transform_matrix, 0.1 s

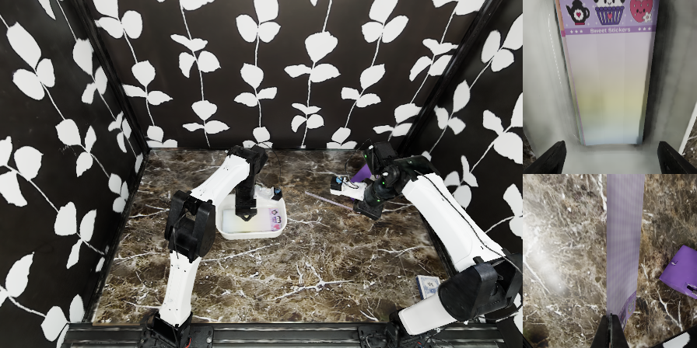R 304 -210 210, 20 15 -97, 91 -40 12, 2. L 375 121 99, -3 0 -100, -100 -4 3, 79. Camera -119 87 878, 64 -2 -77, -1 -100 2
right matrix: 0.374 0.906 0.198 0.304 0.903 -0.404 0.147 -0.210 0.213 0.124 -0.969 0.210; gripper: 0.002
left matrix: 0.038 -0.999 -0.028 0.375 -0.999 -0.038 0.004 0.121 -0.005 0.028 -1.000 0.099; gripper: 0.079

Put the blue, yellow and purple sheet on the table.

right matrix: 0.376 0.905 0.199 0.296 0.902 -0.407 0.145 -0.215 0.212 0.125 -0.969 0.212; gripper: 0.000
left matrix: 0.047 -0.997 -0.054 0.373 -0.999 -0.047 0.006 0.116 -0.008 0.053 -0.999 0.072
